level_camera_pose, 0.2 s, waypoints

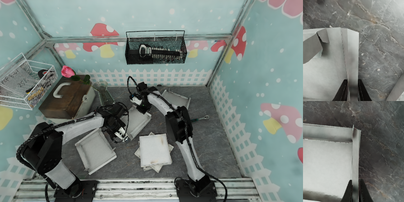R -67 732 497, -27 95 16, 55 1 84, 9. L -196 747 340, 11 99 11, -69 16 -71, 13. Camera 796, 0 78 62, 100 0 0
R483683374473595516555501584009 L451687335511599511431516429013

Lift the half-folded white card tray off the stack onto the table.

R483688375475595516557501582005 L451692336512599511431516430009
